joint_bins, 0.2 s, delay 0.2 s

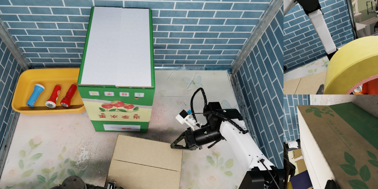R joints 2 93 69 -78 -59 -16, 243 -151 194, -14 85 -51, 12 -49 -86, 0. L joints -61 49 22 27 41 19, 45 -6 266, -21 -98 -2, -93 20 -31, 24. Camera -5 5 963, 52 -5 -85, -2 -100 4

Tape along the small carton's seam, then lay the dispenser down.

128 128 128 128 128 128 0 121 120 133 116 86 133 1
